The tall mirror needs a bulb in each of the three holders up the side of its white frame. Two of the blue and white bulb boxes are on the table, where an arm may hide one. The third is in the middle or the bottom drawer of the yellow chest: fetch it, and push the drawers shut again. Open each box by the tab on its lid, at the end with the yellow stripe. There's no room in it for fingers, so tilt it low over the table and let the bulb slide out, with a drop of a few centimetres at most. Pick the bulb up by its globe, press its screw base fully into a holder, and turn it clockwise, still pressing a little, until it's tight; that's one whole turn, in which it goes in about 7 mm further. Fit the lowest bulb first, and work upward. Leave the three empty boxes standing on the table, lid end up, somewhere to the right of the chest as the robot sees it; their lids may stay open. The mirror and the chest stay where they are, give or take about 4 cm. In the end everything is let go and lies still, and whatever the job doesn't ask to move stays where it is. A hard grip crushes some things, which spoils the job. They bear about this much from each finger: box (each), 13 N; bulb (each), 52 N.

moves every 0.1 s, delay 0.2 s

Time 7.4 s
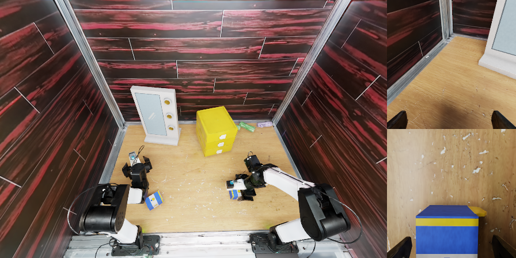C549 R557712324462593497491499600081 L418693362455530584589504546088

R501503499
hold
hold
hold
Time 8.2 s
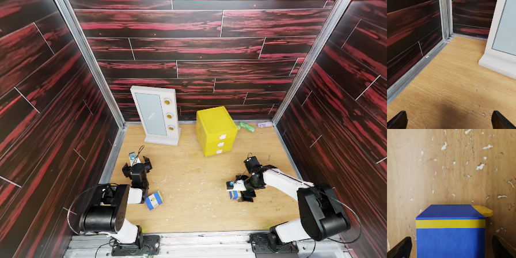C549 R557713324463593498492499600066 L418693362455530584589504546088

hold
hold
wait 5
R500492500 L508489496502504501460
R500485500 L517478491505509502460
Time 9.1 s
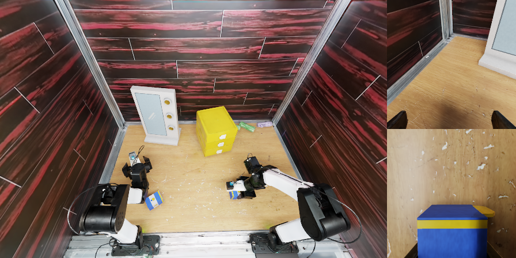C549 R557713324463593498492500600049 L418693362455530584589505546088

R499479500498501504500 L524467487507512502460
R497474501496502507500 L530461487509515503460
R495471503495503511500 L531463488507517503461
R494475502496502510500 L524478490503513503481
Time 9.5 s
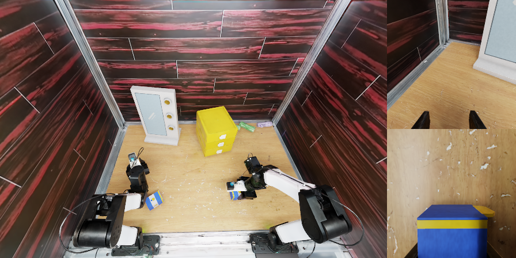C549 R557711322463593496492502600049 L423684358461522589592502539020

R492473499494502512500 L524481490502513504500
R489470497493502514500 L528482489502515504500
R487466498492503517500 L531476486504517505500
R489472499494503514500 L524480489503513504500
